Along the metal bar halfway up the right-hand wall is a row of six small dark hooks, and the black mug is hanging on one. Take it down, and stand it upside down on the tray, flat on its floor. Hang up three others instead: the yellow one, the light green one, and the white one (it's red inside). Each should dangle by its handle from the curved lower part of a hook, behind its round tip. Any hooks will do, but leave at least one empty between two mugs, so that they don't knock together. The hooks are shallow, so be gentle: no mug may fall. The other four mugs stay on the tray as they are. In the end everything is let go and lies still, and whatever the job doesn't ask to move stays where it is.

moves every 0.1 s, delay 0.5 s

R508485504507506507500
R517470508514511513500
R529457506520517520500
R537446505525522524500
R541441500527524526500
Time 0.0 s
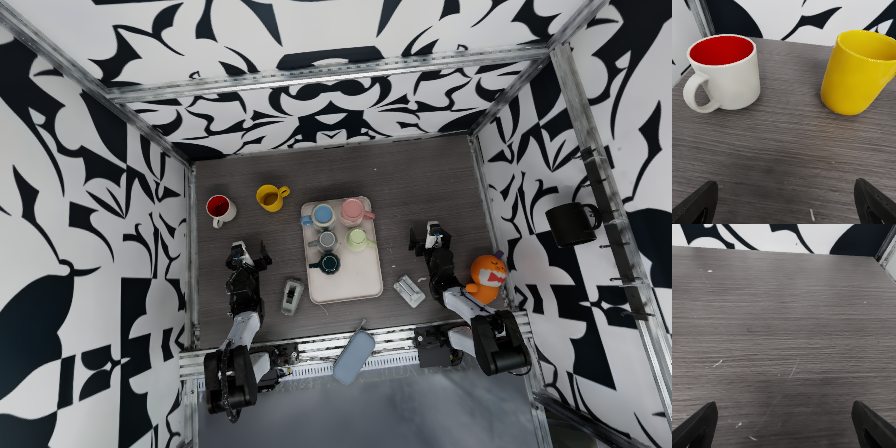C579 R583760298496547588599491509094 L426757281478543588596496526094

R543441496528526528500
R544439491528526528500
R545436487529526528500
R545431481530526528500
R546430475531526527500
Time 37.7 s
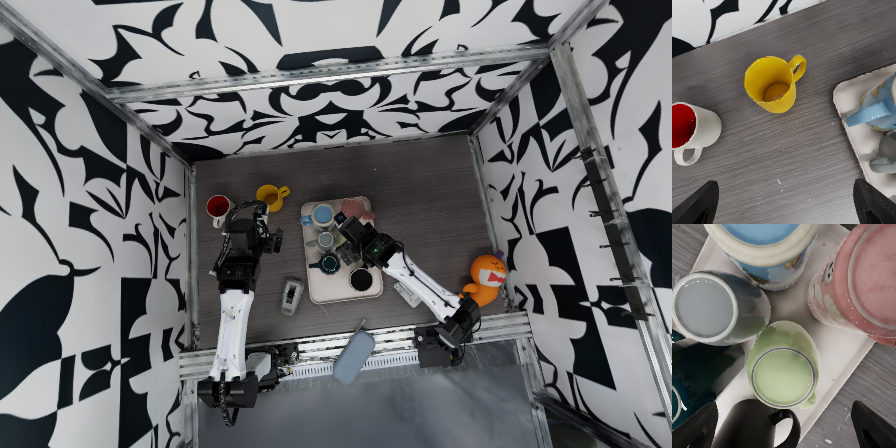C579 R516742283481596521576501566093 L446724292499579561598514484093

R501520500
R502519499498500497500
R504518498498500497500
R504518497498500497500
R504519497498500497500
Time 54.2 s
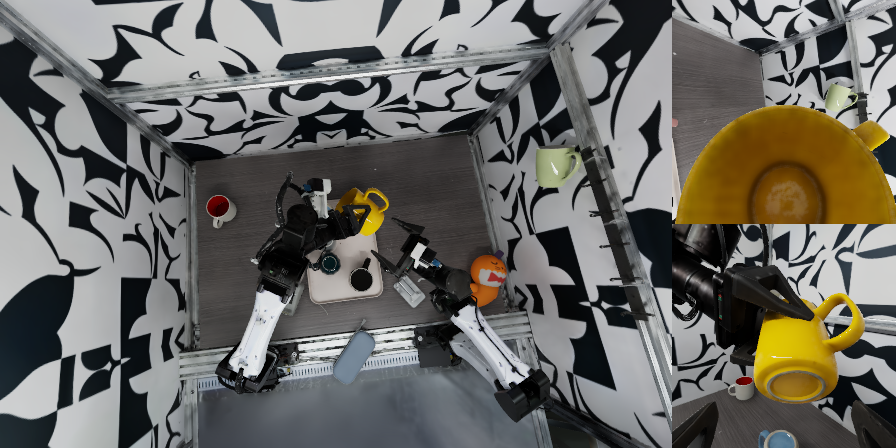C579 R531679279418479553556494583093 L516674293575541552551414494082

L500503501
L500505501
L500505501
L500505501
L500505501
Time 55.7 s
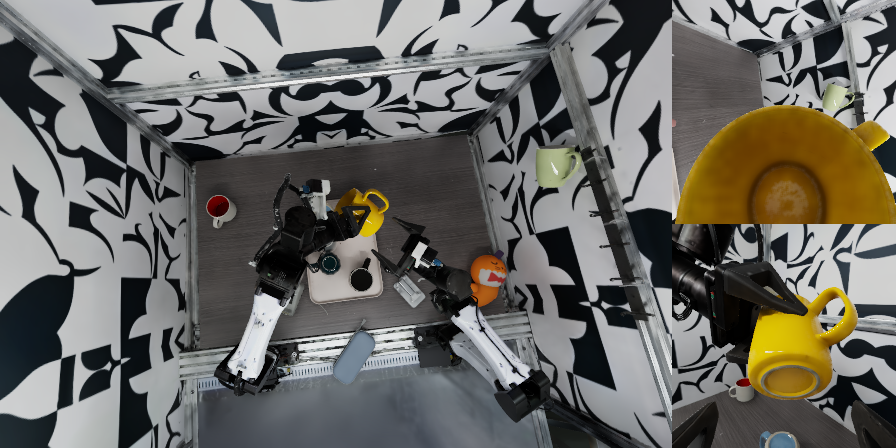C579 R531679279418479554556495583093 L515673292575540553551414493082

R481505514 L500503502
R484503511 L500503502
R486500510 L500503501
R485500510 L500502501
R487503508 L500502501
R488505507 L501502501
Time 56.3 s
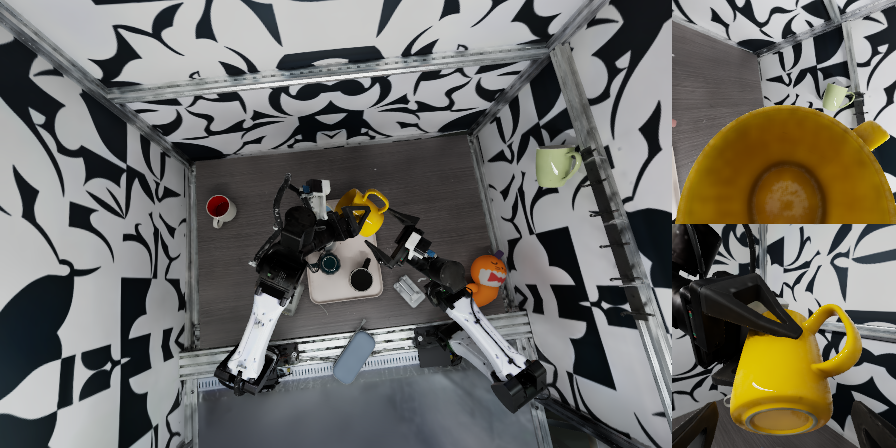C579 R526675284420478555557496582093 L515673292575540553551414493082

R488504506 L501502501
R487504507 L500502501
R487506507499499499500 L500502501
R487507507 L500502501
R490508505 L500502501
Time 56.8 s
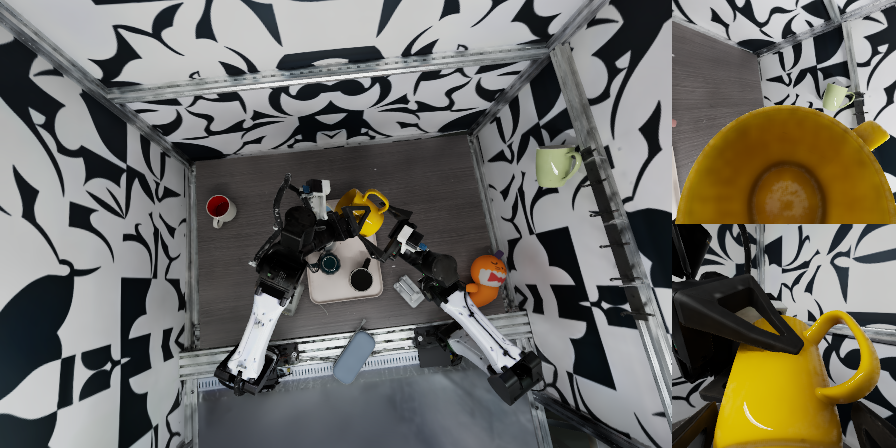C579 R522673288420477556558496582093 L515673292575540553551414493082

R491507502 L500502501
R493507501 L501502501
R494507501 L501502501
R494507502 L500502501
R494507502
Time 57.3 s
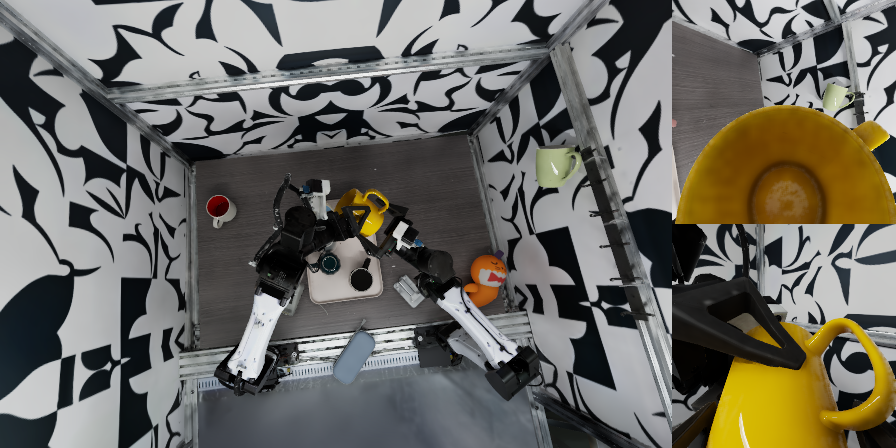C579 R520672289420477555558496582093 L515673292575540553551414493082

R495507502
R497504501
hold
hold
hold
R500500500501500500469
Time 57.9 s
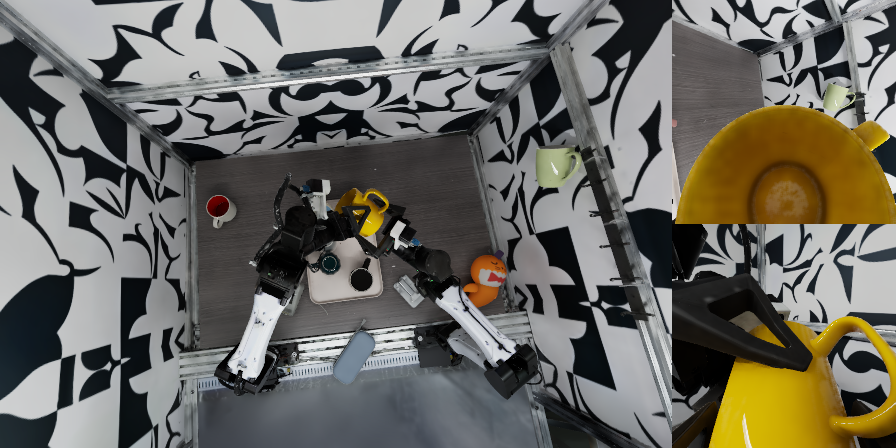C579 R518673290420478555557497582093 L516673292575541553551414493082

R500500500501500500469
R500500500500500500483
R500500500500500500483
R500500500500500500483
hold
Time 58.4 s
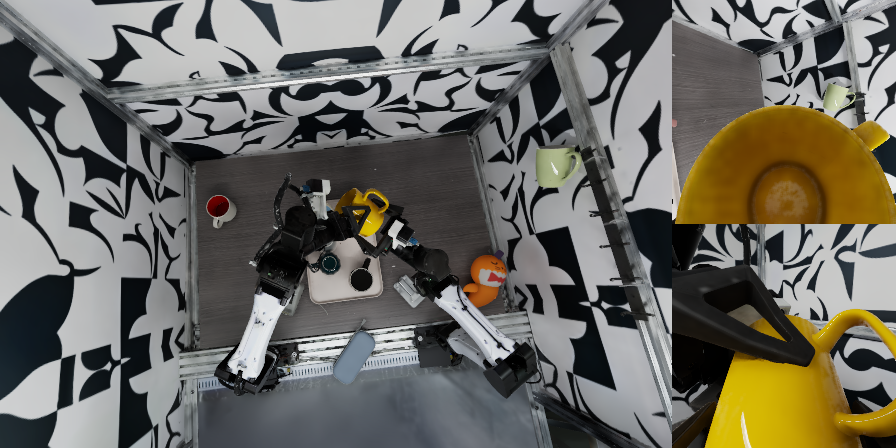C579 R518674290419478555557497582081 L516673293575540553551414493082

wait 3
L500501500500500500514
L500501500500500500513
L500500500500500500511
R501496498 L500502499
R501496498 L500501498
R501496498
R501496498 L500503497
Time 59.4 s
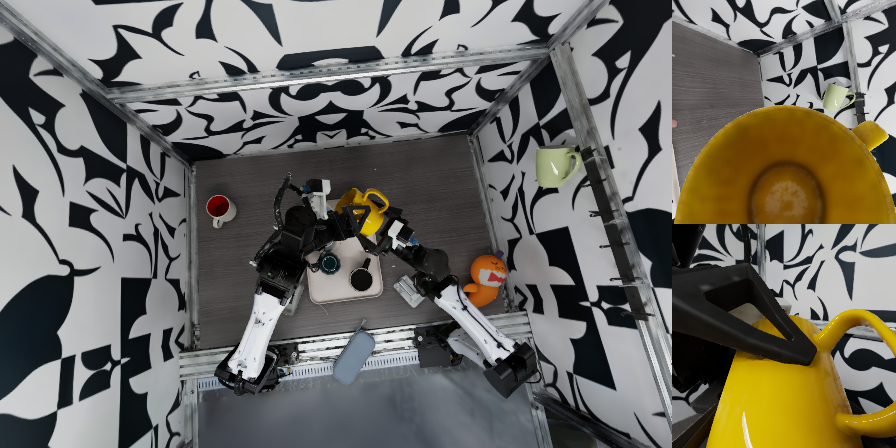C579 R518675290419479555557497582081 L516673293575540553551414493088

R501496498 L500504495498502501500
R501496498 L490501487497502501500
R501494498 L481496478497503501500
R500496497502499500490 L467486468499504502500
R500498497 L453477463502503503500
R514499497502501498490 L437492470504500507500
R528501497501503497490 L429513478503498510500
R551502496502508495490 L427537487502495514500
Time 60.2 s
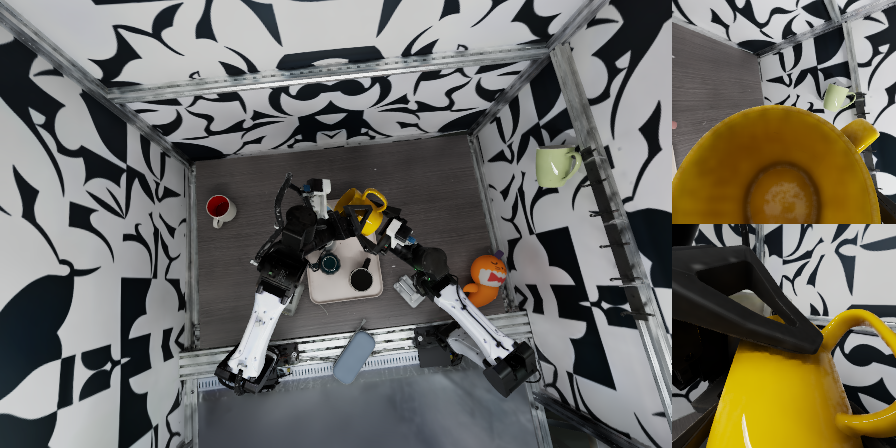C579 R517676290419481556557497582081 L515674293575540552551414493093

R569496496504513494490 L428550493502494515500
R579492493507517494490 L431554496504493517500
R579492491509519493490 L432550498508493518500
R578498491509522490490 L433545501513492520500
R577504494507525489490 L434543504515491522500
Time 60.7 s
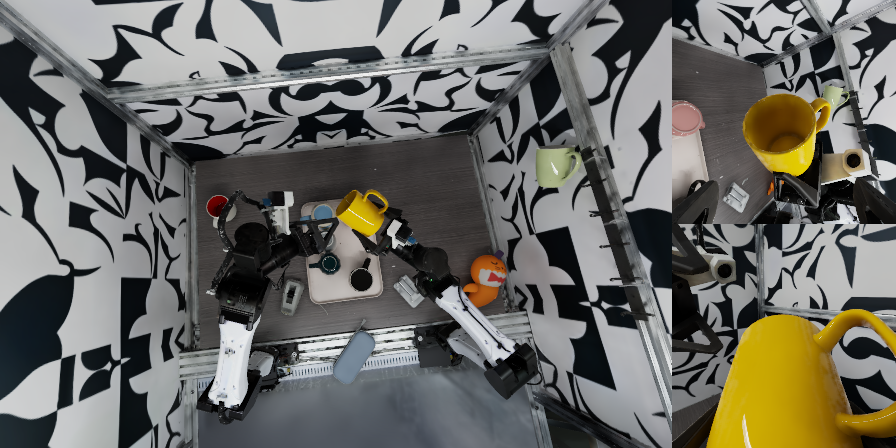C579 R521679291419485557558497581081 L493667284572538558555418487093

R577506495506528487490 L434544508516490524500
R578507496505530487490 L432544512516489527500
R580506497504533487490 L430545514515488529500
R581505497504535488490 L429545514514487530500
R580504496503534488490 L428544513513486531500
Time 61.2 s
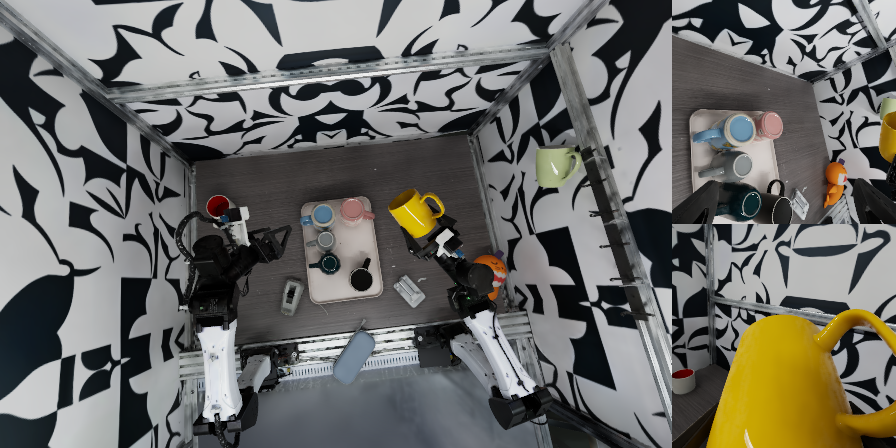C579 R557678290440485579580483558081 L460691283551548571574433493093

R580503495502534489490 L428542511512486532500
R578501494501532490490 L427542510510485532500
R575499492501529492490 L427545510508484532500
R567497493501523494490 L431555508503484527500
R561496495501517495490 L436562506499485523500
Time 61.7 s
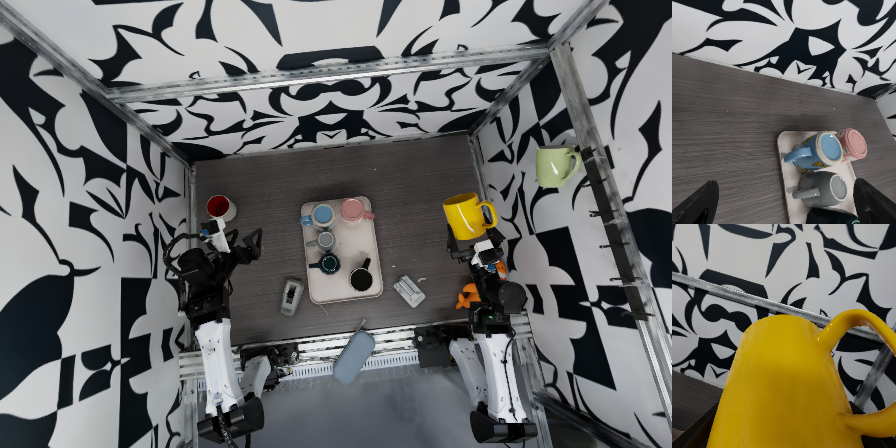C579 R586679289473487595592469522081 L437711286527549583590456497093

R551496500501510496490 L450555515497489517500
R543491502503505496490 L464547525497492511500
R532483502505501496490 L478531530498496507500
R525476501507499495490 L485520531500497505500
R511469500508497494490 L490503524502498504500
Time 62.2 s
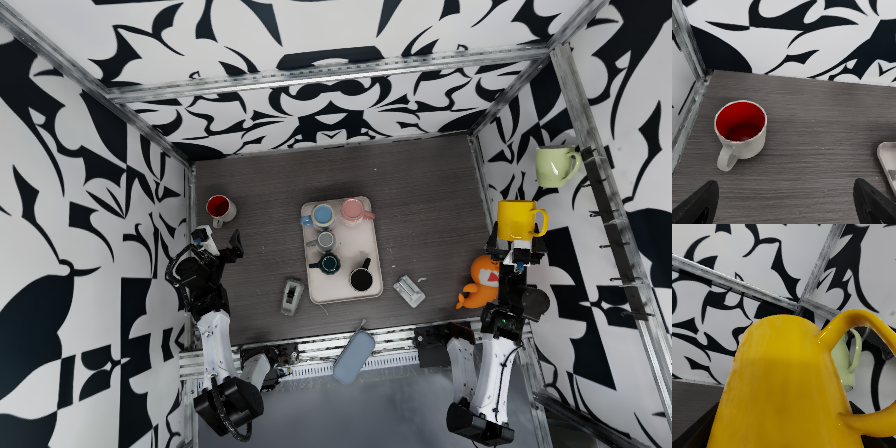C579 R621682287516490598589459482081 L409735288493547588599491513093

R501467499509497493490 L493497515502498503500
R495467498509496494490 L494498506
R495470498509497494490 L494500503
R496472498508498495490 L495502502
R497472498508498495490 L495503502
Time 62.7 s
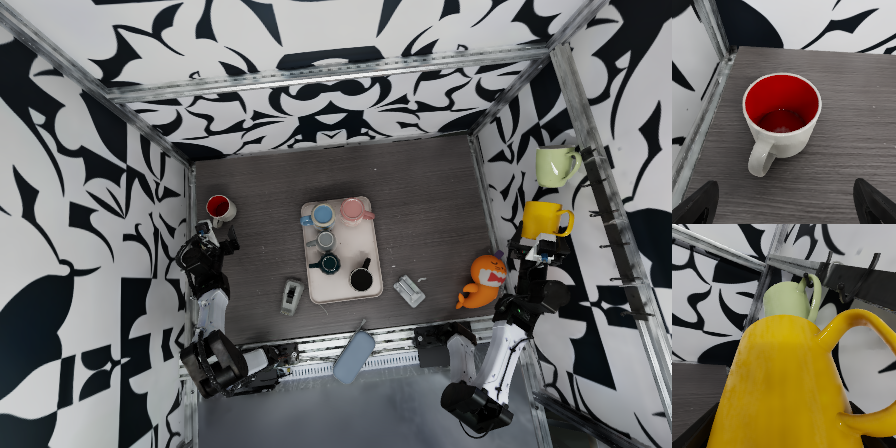C579 R638689289526498597588460476081 L401751296485550585598499518093

R498476497507499496490 L496504502
R498483498505499497490 L498506500497499499500
R499493499 L500507498497500499500
L501505498
R502503499 L501504498
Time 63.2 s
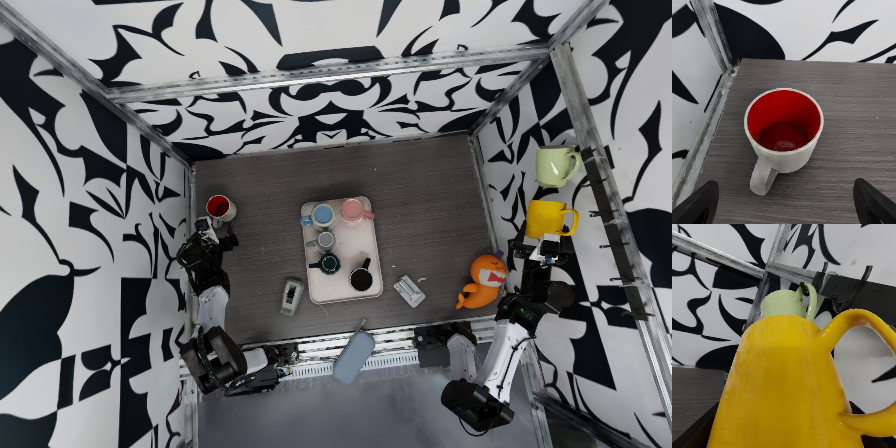C579 R638686289524495597588459476081 L400749298483548586598501519093

R502503499 L501502499
R501503500
R500503500
R500503500
R501503500
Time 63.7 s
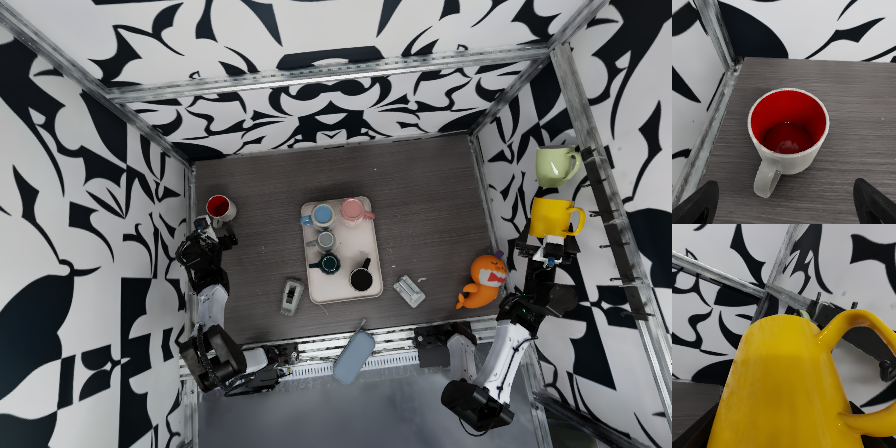C579 R636680288521488597587457476081 L399750298482549585598501520093

R501503500
R500503500
R501503500
R505501501500500500490 L498503509501500500500
R509499501501499499490 L497507517502500499500
R515499502 L496512523
R518499504 L497513526
R517496505501498498490 L496510526
R514493504502498497490 L495507526503499500500
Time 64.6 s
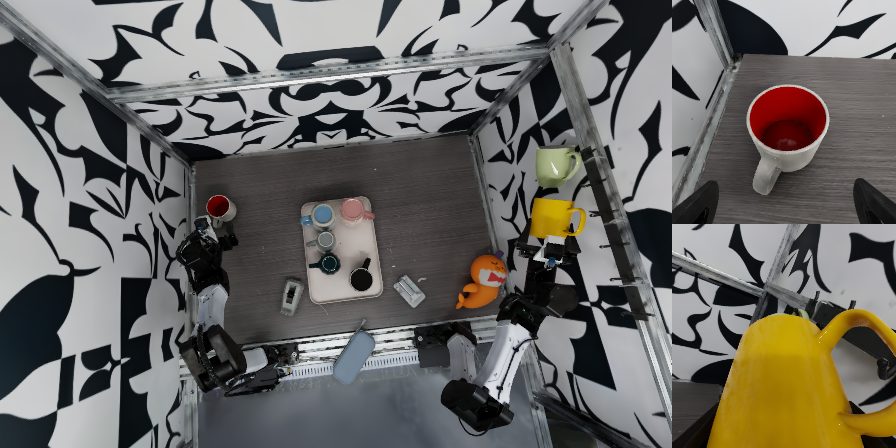C579 R637680288521488597587457476081 L399750298483550585598501520093

R511490504503498496490 L494506525503498500500
R509491503503498496490 L494506523503498500500
R505492503503498497490 L496503515502498500500
R505494502503498497490 L497503513
R505496502502499497490 L497503512502498499500
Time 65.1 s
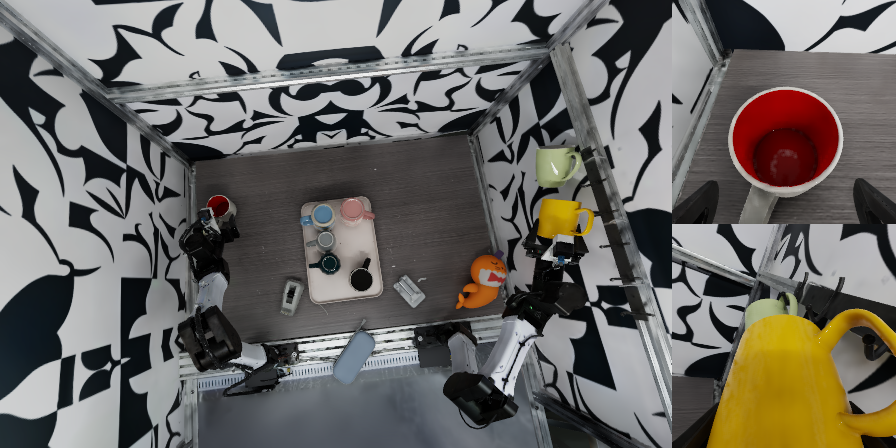C579 R645683289524491597587458475081 L398758307485551584598501517093

R506497502502499498490 L497504513
R504500502 L498504508
R502502502 L498502503
R500502502502499498490 L498499502
R500506502 L498498502
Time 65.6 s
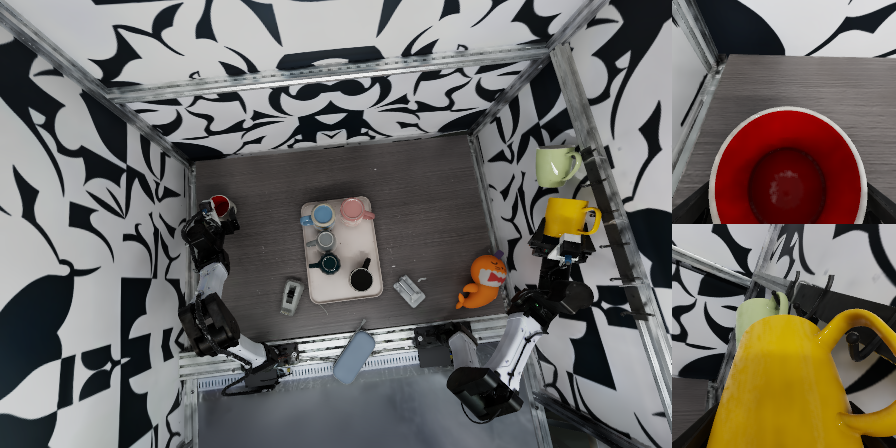C579 R648683289523489597587457475081 L397760314485551585599501517093

R501511502 L498498502
R502516503499499501490 L498498502
R502518503 L499499501
R501516503498499502490
R501514502
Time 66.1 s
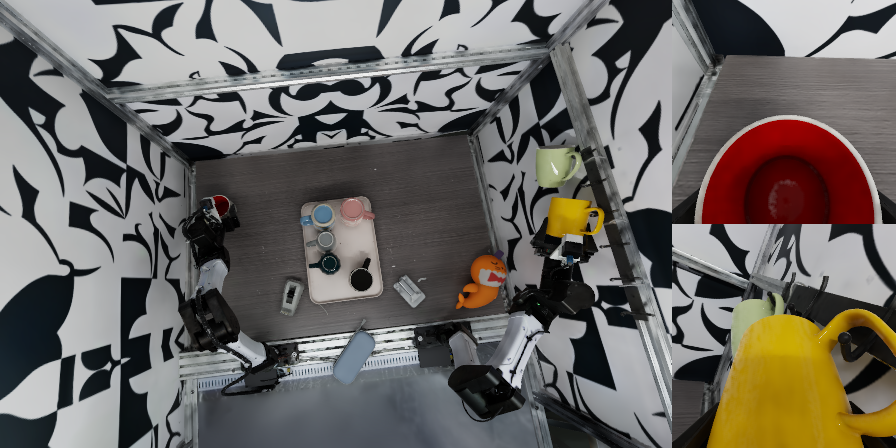C579 R649682289523487597586456474081 L396762316485551585599501517093

R501513502
R501512502 L500502499
R501513502 L500502499
R501511502 L500502499
R501507501
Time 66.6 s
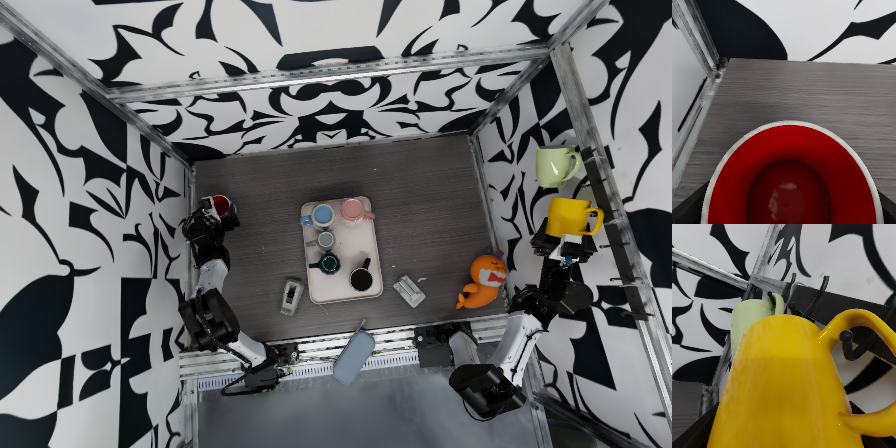C579 R649683289523486596586456474081 L396761316484549585598500519093

hold
hold
hold
R499501500499500500514 L500501499500500500473
R499501500499500500514 L500501499500500500473
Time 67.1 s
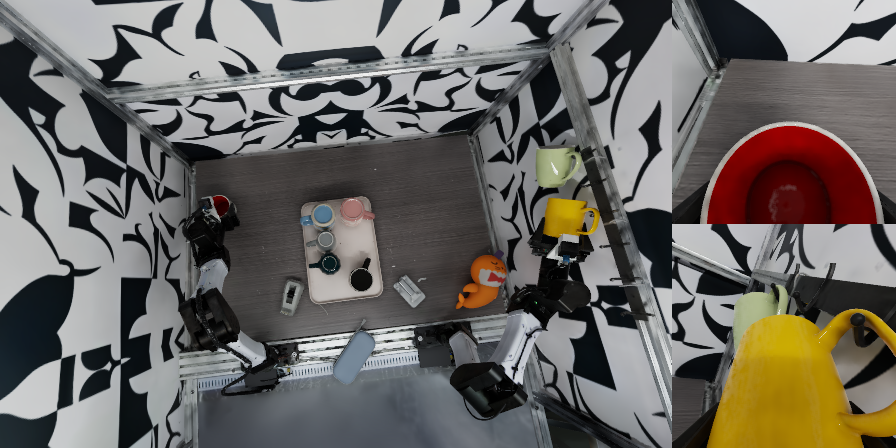C579 R649685290522488597587457475081 L396761316483549585598500519093

R499501500499500500511 L500501499500500500485
R500507501497500502500 L501501499499500501485
R501508501497500503500 L501501499499500501485
R501508501497500503500
R499509501497499503500 L501505497498500499490
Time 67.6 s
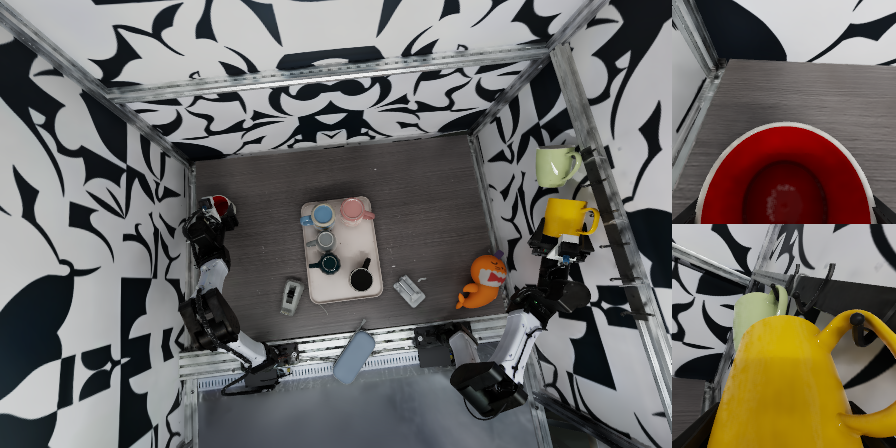C579 R649685290522486597586456474088 L396761317484549586598500519083

R497508502497497503500 L502509495496500498490
R491510491497495503500 L506499493494501495490
R487513479498494503500 L510490491493501492490
R476506462501492500500 L527474491492504483490
R468500453504490498500 L543458492492507475490
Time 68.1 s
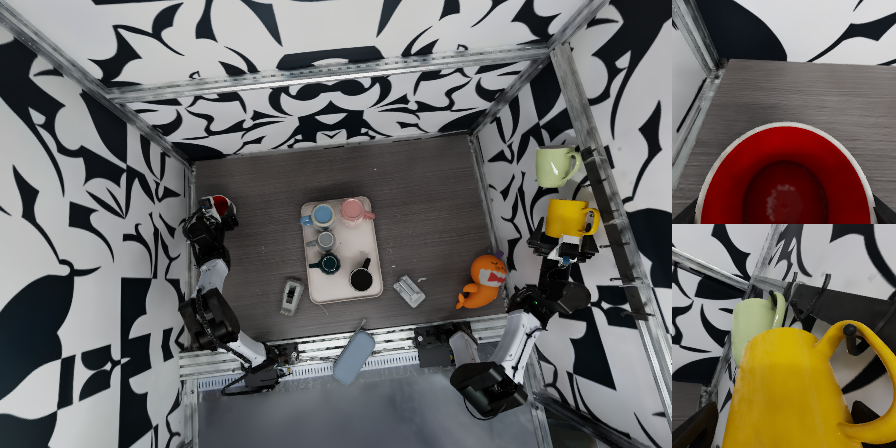C579 R649684289522485596586456474093 L396761317484549586598500519083

R448492463506481494500 L562444494494510467490
R431487476508472492500 L576431497497512463490
R419492493506463492500 L580418498500511461490
R417499501504460493500 L580409497502510460490
R415504508501458495500 L578407494501508459490
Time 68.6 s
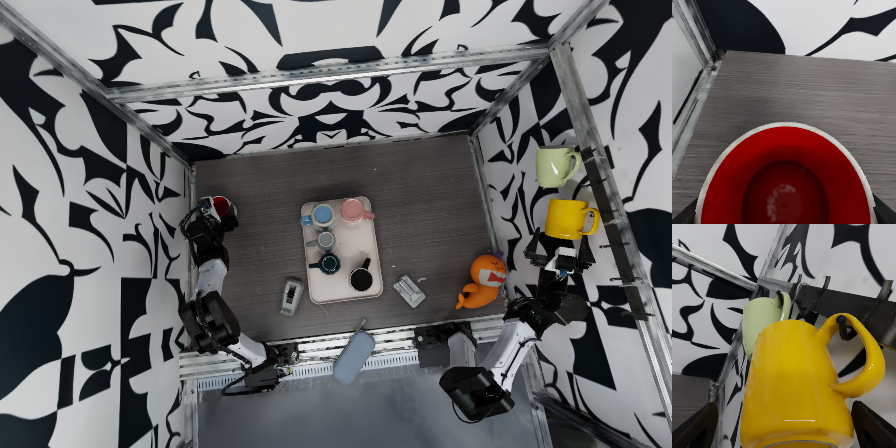C579 R645684281518485597586454477093 L398760315487555582598494519083

R417506509500458496500 L578409490498508458490
R421509512499459498500 L578411486496507458490
R424511514498461499500 L578412483494508458490
R424510514498463500500 L578410480492508458490
R423505513499465499500 L578407479491508458490
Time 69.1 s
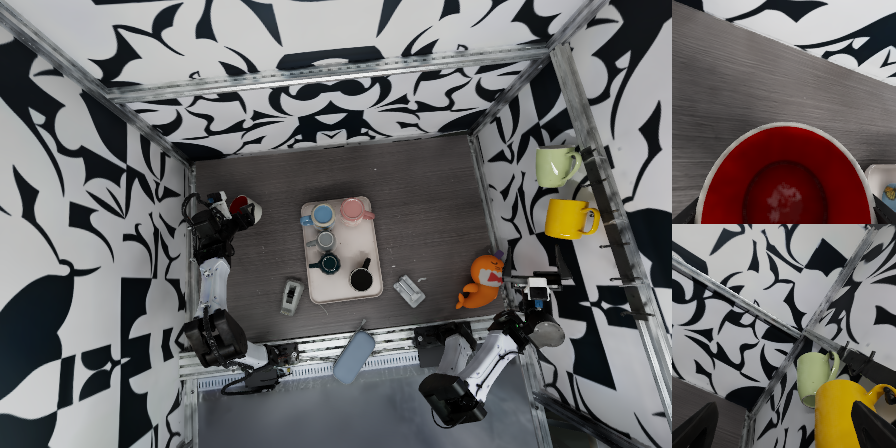C579 R619678272480474594583444502093 L424747313521563574588455514083

R424500512500469499500 L577405477490509459490
R424497512501473499500 L576404475489510460490
R426498513500479499500 L575403473488512461490
R428498518499484500500 L574403471487514462490
R437495522498492501500 L574404468487516464490
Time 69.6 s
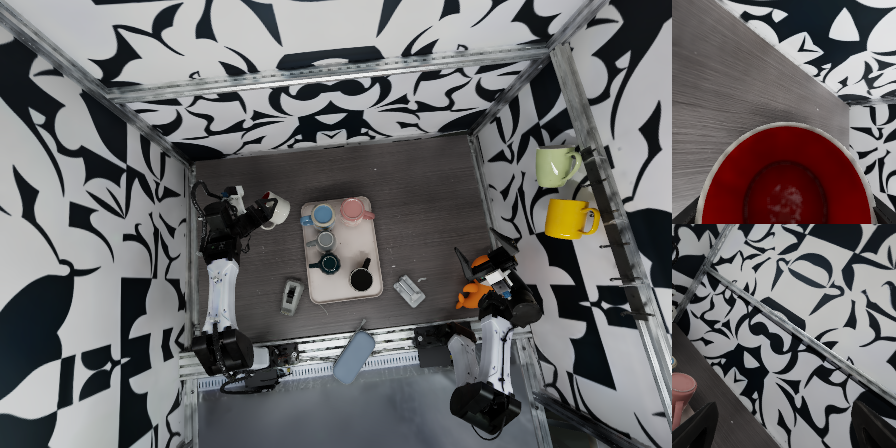C579 R584682277430477567566442548093 L452728310552555565559422519083

R445493525497498501500 L573406467487518466490
R458494523497502501500 L568411468490519471490
R466495521497503501500 L563416469491519474490
R480502519496504500500 L552429473494518479490
R491506518495505500500 L544443476494517482490
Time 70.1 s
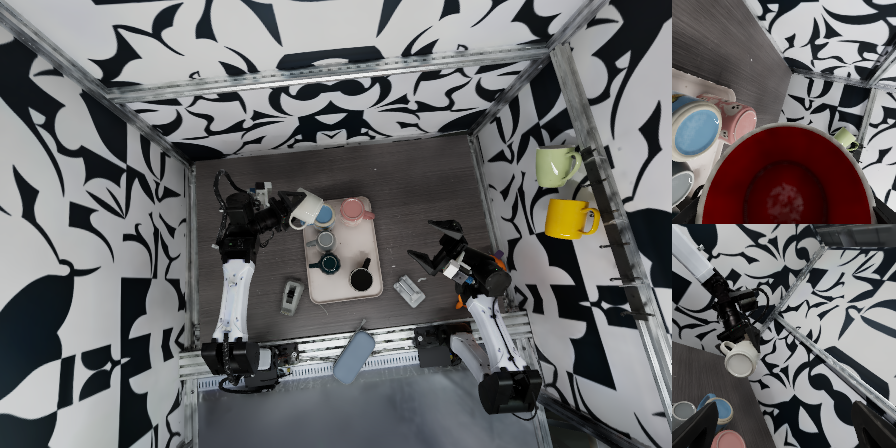C579 R550679277408477531538438568093 L480708307577540550524409535083

R497507515495505500500 L533455479496514486490
R498506513496504500500 L527459481499513489490
R498506511496503500500 L515462485503509492490
R498506510496503500500 L507463487506507494490
R498505509497502500500 L502466487507505495490
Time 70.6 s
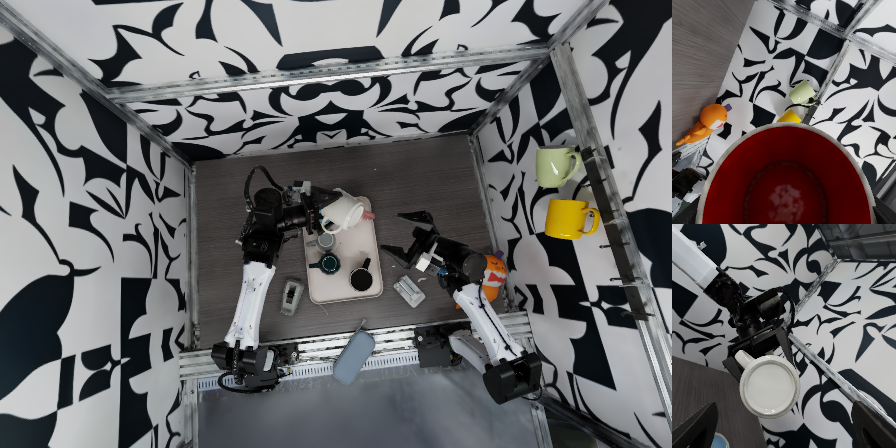C579 R535675280406476525535437569093 L506686299593521529504412547083

R499503506 L501468488507505495490
R499501503 L500470488507505496490
L500470488508505496490
L500473489508504496490
L500480492506503497490
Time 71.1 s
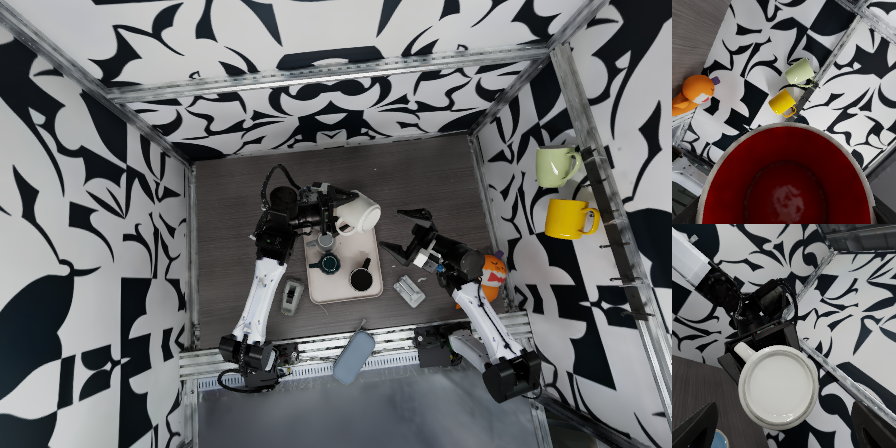C579 R534676283407477529537439570093 L515683297597515520502416555083

L499488494503501499490
L499491495
L498493496
L498495497
L498496497
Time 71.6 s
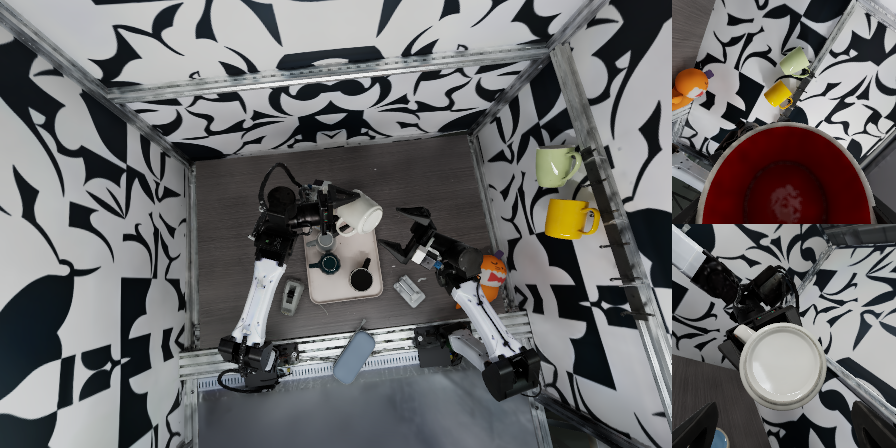C579 R534677284407477530538440570093 L516678296598511517501414551083

L499497498
hold
hold
L500502501
L500502502
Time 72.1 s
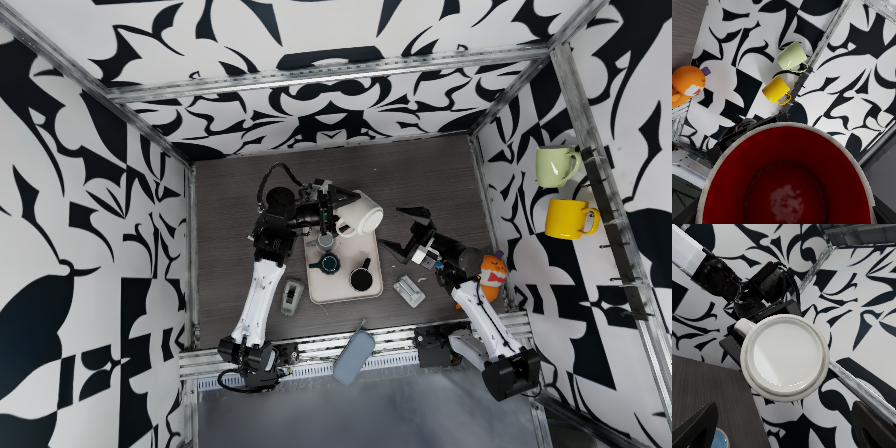C579 R534677284407477530538440570093 L516676295598510516501413549083

L500502502
L500501502
hold
hold
hold
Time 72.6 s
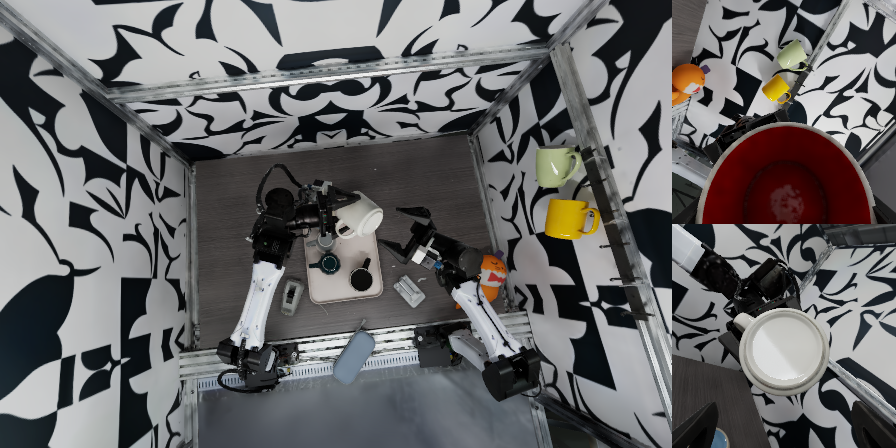C579 R534677284407477530538440570093 L515675294598510516501413550083

hold
R493499505499500501500
R485499510497501502500
R479498513497501502500
R477497515497503501500
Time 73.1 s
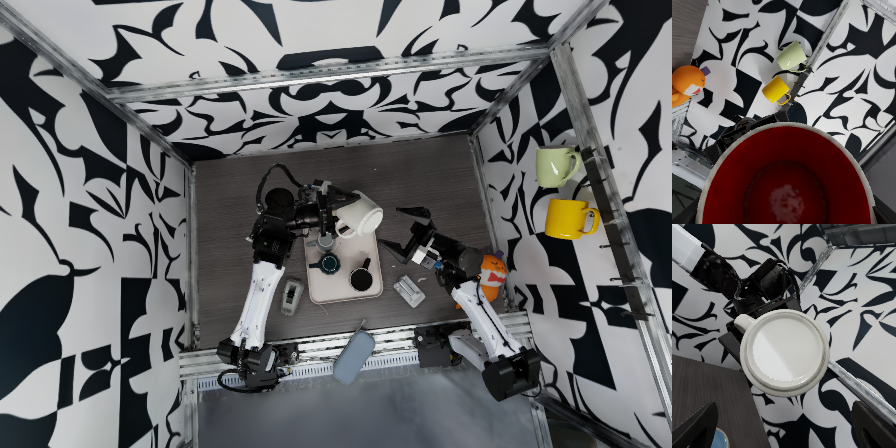C579 R534677284407477530538440570093 L515675294598510517501413549083

R479497515498504501500
R481497515497504500500
R488502513497504500500
R490504513496504499500
R490505512496504499500
R489503512497503499500
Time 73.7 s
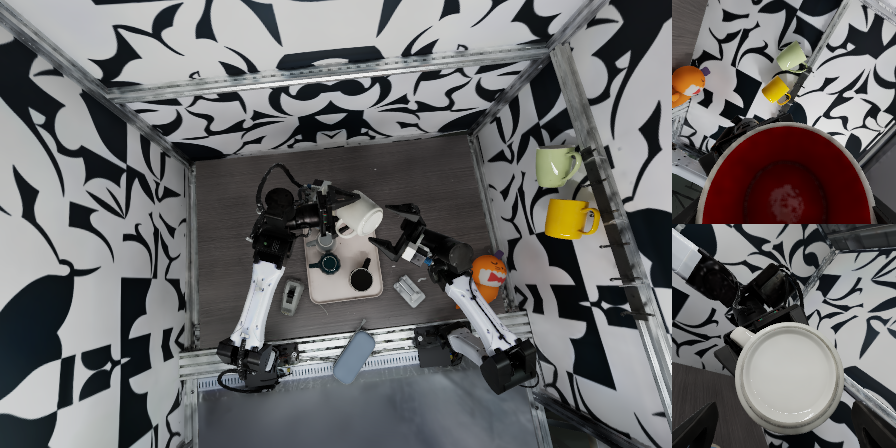C579 R526675285407475527537440571093 L515675294598510517501413549083

R492504511497503499500
R494505510497503499500
R494505509497502499500
R492503508497502499500
R491503508497502499500
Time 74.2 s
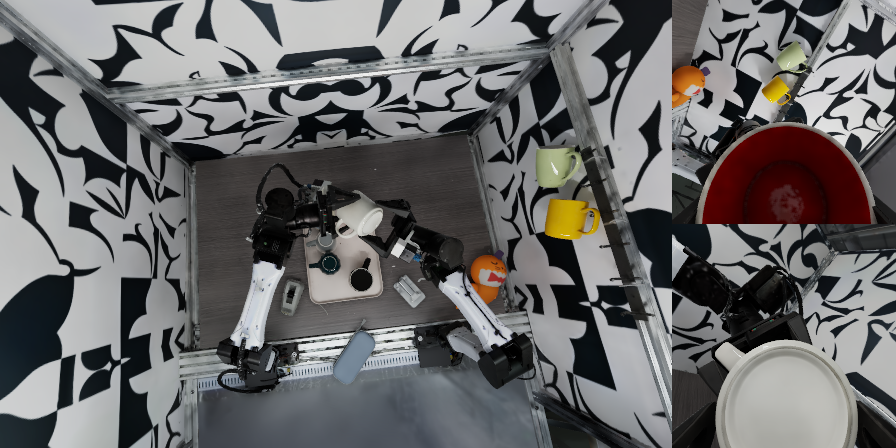C579 R520672287407475528538440571093 L515675294598510517501413549083

R493504507497502499500
R497506507497502499500
R499507508497502499500
R500507507497502499500
R500507507497502499500
